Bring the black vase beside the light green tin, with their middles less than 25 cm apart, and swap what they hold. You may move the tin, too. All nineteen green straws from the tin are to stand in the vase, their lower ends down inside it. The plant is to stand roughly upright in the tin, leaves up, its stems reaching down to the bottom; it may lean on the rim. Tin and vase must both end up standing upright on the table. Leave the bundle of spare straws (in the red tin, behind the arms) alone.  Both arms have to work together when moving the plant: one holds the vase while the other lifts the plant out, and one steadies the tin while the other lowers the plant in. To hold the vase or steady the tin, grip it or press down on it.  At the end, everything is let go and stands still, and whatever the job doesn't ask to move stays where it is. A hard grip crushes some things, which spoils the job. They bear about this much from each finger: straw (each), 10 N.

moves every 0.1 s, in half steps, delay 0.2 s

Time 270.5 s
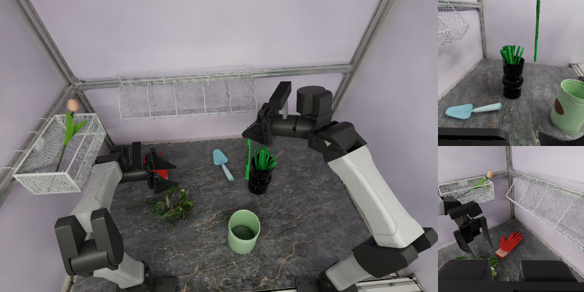C549 R514615358412528539543509590004 L458663351595513528528499404074

R497484510514494505500
R499486510514496505500
R499486510514496505500
R499486508512496505500
R502482504510498503500
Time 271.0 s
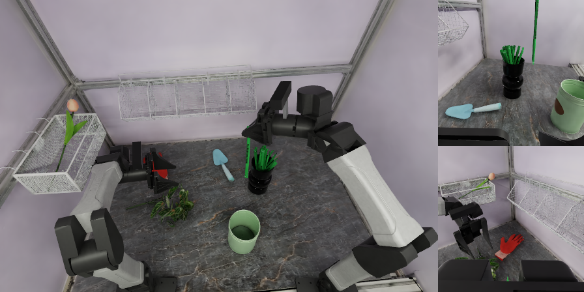C549 R513615359412527538542508591004 L458663351595513528528499404074

R502482500508498503500
R502488498
R502490496
R502492496
R502492496
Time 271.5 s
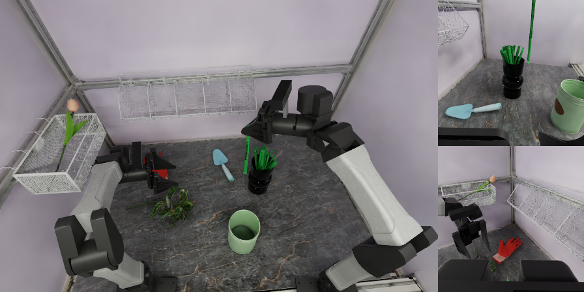C549 R513614360411524538540505591004 L458663351595513528528499404074

R502494496
R502494496
R502492496
R502494496
R502494496
R502494496
R502494496
R502496496
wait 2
R500506500
R500506502
